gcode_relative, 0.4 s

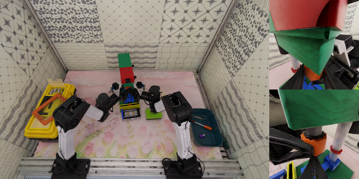R 433 3 135, 34 94 0, 94 -34 1, 2. L 430 13 180, 74 -66 12, -67 -75 0, 41. Camera -120 -50 883, 60 2 -80, 2 -100 0

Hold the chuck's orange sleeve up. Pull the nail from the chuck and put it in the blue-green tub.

T1 G91 G1 X0.7 Y0.0 Z-17.7 A0.5 B-0.5 C0.1 S0.0
T2 G91 G1 X-0.3 Y-0.3 Z-0.3 A0.0 B0.3 C0.0 S0.0
